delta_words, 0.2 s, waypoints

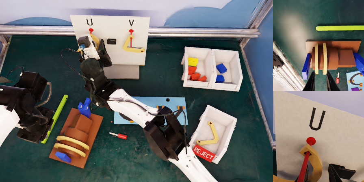R -124 664 563, 0 0 100, 96 -27 0, 33. L -270 707 228, 0 100 0, 28 0 96, 21. Camera 859, 3 88 48, 100 -3 0

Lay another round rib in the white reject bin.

R right 5 down 5 near 45 tipaway 0 open 1 L right 0 tipaway 0 open 1
